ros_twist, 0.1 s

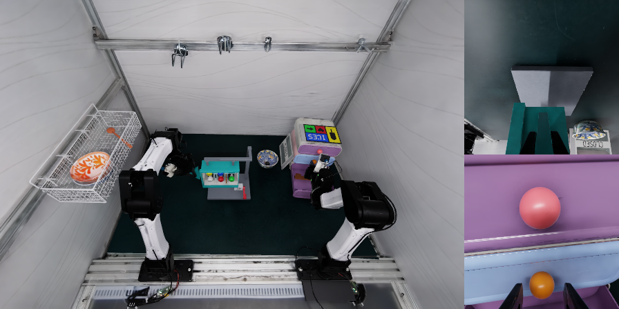R 440 -367 124, 95 -25 -18, -26 -97 -1, 37. L 364 228 144, -1 -42 -91, 100 0 -1, 10. Camera -125 64 865, 64 -2 -76, -1 -100 1

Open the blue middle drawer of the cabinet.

right_twist: {linear: {x: 0.010, y: -0.003, z: 0.000}, angular: {x: 0.00, y: 0.00, z: 0.00}}
right_gripper: {position: 0.038}
left_twist: {linear: {x: 0.000, y: 0.000, z: 0.000}, angular: {x: 0.00, y: 0.00, z: 0.00}}
left_gripper: {position: 0.000}
